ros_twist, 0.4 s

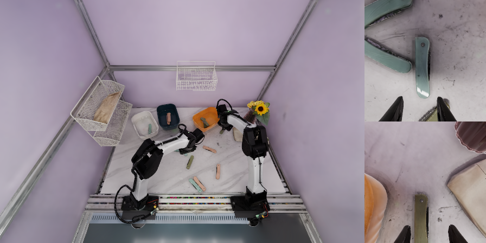R 501 -267 58, 36 -37 -86, -68 -73 3, 42. L 303 52 61, 28 11 -95, 32 -95 -1, 39. Camera -120 68 885, 63 0 -78, 0 -100 0

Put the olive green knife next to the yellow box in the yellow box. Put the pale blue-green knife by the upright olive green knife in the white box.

right_twist: {linear: {x: 0.016, y: 0.011, z: -0.059}, angular: {x: 0.03, y: -0.02, z: 0.02}}
right_gripper: {position: 0.042}
left_twist: {linear: {x: 0.001, y: -0.006, z: -0.059}, angular: {x: -0.02, y: -0.01, z: 0.01}}
left_gripper: {position: 0.040}
